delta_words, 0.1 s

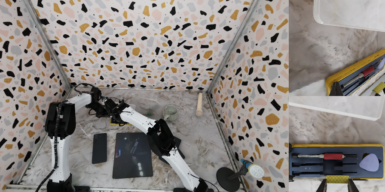R -120 779 502, -1 90 44, 100 1 2, 29. L -206 807 548, 56 83 4, 83 -56 3, 0. Camera 831, 2 74 68, 100 -3 0

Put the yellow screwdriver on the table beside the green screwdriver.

R up 3 tipaway 0 close 6 L left 3 down 8 near 3 tipnear 1 tipleft 2
